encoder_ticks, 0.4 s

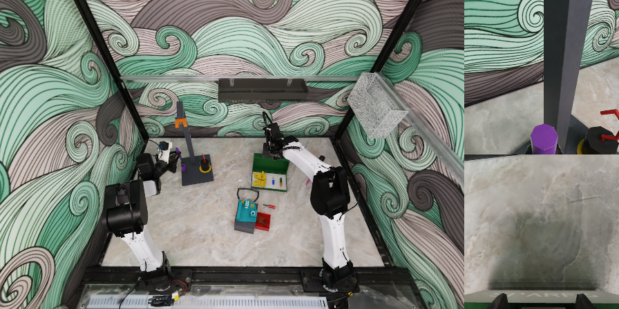R joints 22 127 110 -42 16 24, 528 -141 120, 57 -7 -82, -12 -99 0, 52. L joints 14 107 51 43 40 9, 490 311 158, 87 -46 -17, -46 -89 -1, 13. Camera -123 49 879, 64 1 -77, 0 -100 0
2299,3492,3299,1568,2226,2326,52,2211,3260,2623,2532,2507,2154,13

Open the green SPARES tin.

2304,3478,3371,1474,2229,2329,53,2205,3248,2652,2432,2497,2179,0
